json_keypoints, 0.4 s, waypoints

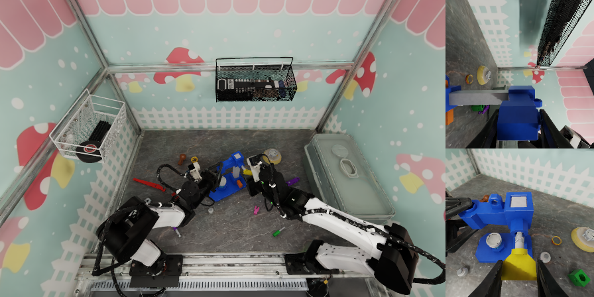R 293 -65 206, 77 40 -49, 47 -88 1, 37. L 330 53 196, 80 -60 4, -4 2 100, 42. Camera -115 47 883, 63 -1 -78, -1 -100 0
{"right": {"points": [199.9, -113.3, 264.6, 279.4, -39.6, 205.9, 306.2, -90.4, 206.5]}, "left": {"points": [233.8, 124.7, 191.2, 328.8, 53.7, 227.4, 331.1, 52.4, 165.0]}}

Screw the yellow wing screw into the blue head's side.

{"right": {"points": [199.0, -113.5, 258.7, 280.7, -45.2, 199.1, 301.9, -84.6, 199.7]}, "left": {"points": [233.4, 123.1, 190.8, 328.1, 51.1, 218.8, 329.8, 50.3, 172.0]}}
